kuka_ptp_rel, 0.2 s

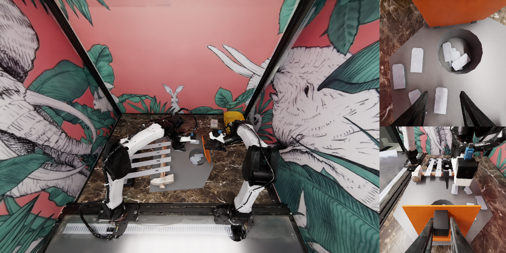R joints -3 110 88 -87 -62 -112, 317 -171 186, -10 89 -45, 99 12 0, 24. L joints -36 120 106 -57 20 50, 352 -25 119, 2 -45 -89, -100 0 -2, 54. Camera -43 -67 796, 64 1 -77, 3 -100 1

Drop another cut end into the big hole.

R: GRIP(10.2)
L: PTP_REL {A1 1.02, A2 2.30, A3 3.37, A4 -3.84, A5 -2.17, A6 2.92}
L: GRIP(53.9)
